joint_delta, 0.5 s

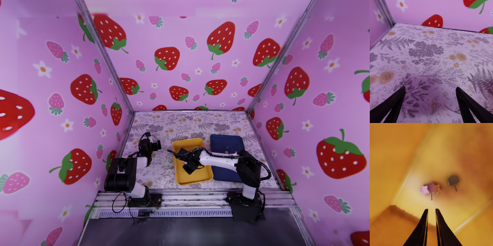R joints 63 108 76 -50 1 20, 177 25 51, 9 11 -99, 68 -74 -2, 15. L joints 0 89 24 34 -1 -4, 383 305 64, 86 1 -51, 5 -100 7, 93. Camera -105 60 889, 63 0 -78, -1 -100 0

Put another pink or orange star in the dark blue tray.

R504505510498515506499
